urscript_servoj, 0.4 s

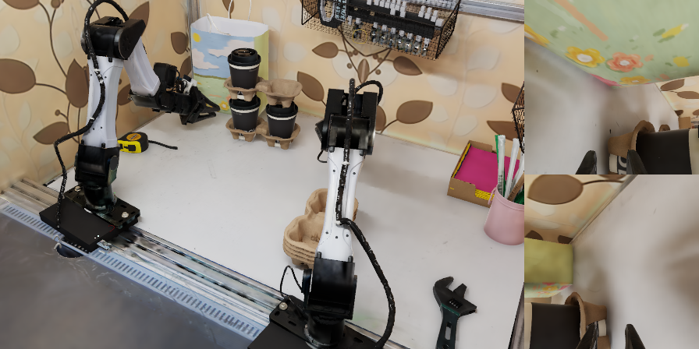R joints 26 140 95 16 -22 57, 543 31 60, 56 69 -45, 1 -55 -83, 18. L joints 20 117 50 33 40 -43, 465 362 60, 82 -38 -42, 18 -53 83, 19. Camera -533 -560 763, 66 49 -57, 60 -80 0
servoj([0.4511, 2.4503, 1.6566, 0.2812, -0.3826, 1.0035]) # right
rq_move(206) # right
servoj([0.3462, 2.0368, 0.8640, 0.5832, 0.7019, -0.7426]) # left
rq_move(202) # left

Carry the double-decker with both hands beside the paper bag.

servoj([0.4471, 2.4379, 1.6626, 0.2719, -0.4037, 0.9930]) # right
rq_move(203) # right
servoj([0.3780, 1.9779, 0.8161, 0.5698, 0.7196, -0.7393]) # left
rq_move(203) # left
